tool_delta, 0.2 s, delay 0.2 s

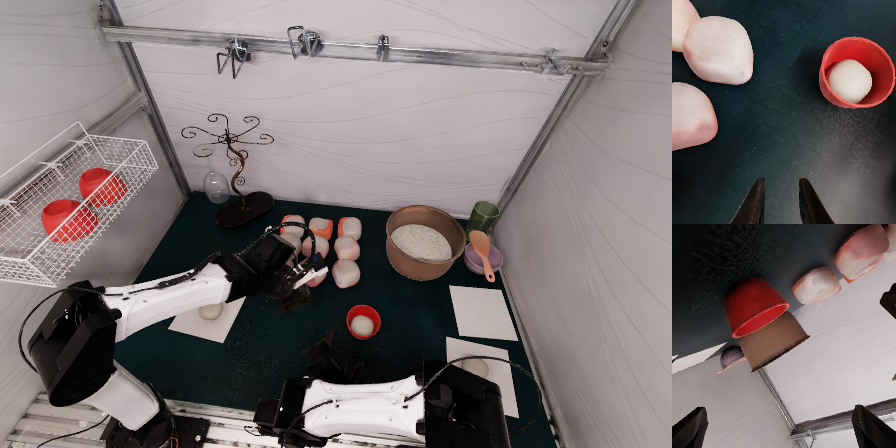R 42 665 256, 32 40 86, -70 -51 50, 94. L -48 685 401, 57 79 24, 45 -5 -89, 25. Camera 804, 3 72 69, 100 -4 0

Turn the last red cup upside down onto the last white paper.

R501493492491493463501 L553529545489506506499
